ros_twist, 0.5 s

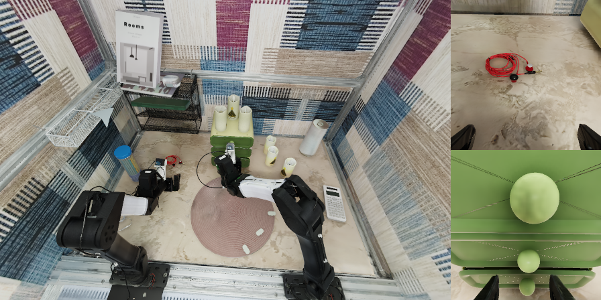R 468 12 123, 94 1 -35, 1 -100 0, 48. L 386 294 65, 87 -9 -48, -7 -100 5, 92. Camera -99 6 817, 66 3 -75, 7 -100 1

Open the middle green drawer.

right_twist: {linear: {x: 0.026, y: -0.006, z: -0.001}, angular: {x: 0.02, y: -0.01, z: -0.02}}
right_gripper: {position: 0.047}
left_twist: {linear: {x: 0.000, y: 0.000, z: 0.000}, angular: {x: 0.00, y: 0.00, z: 0.00}}
left_gripper: {position: 0.092}
